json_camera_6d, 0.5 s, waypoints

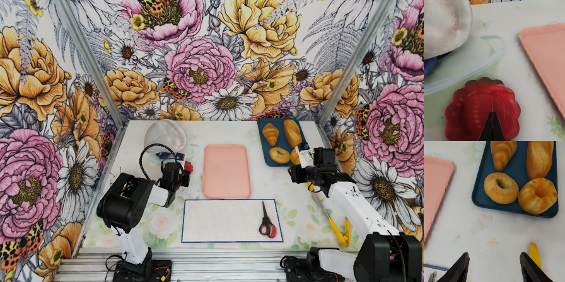R 351 119 873, -11 -2 99, 99 -14 11, 59. L -132 140 1000, 20 -27 94, 97 17 -16, 0. Camera 886, -1 -65 -76
{"right": {"position": [0.351, 0.119, 0.873], "rotation": [-0.133, -0.991, -0.033, 0.985, -0.136, 0.105], "gripper": 0.059}, "left": {"position": [-0.132, 0.140, 1.000], "rotation": [0.113, -0.948, -0.299, 0.972, 0.168, -0.163], "gripper": 0.000}}

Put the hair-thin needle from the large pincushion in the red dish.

{"right": {"position": [0.351, 0.119, 0.873], "rotation": [-0.142, -0.990, -0.020, 0.984, -0.144, 0.103], "gripper": 0.060}, "left": {"position": [-0.134, 0.137, 1.002], "rotation": [0.105, -0.944, -0.313, 0.978, 0.155, -0.142], "gripper": 0.000}}
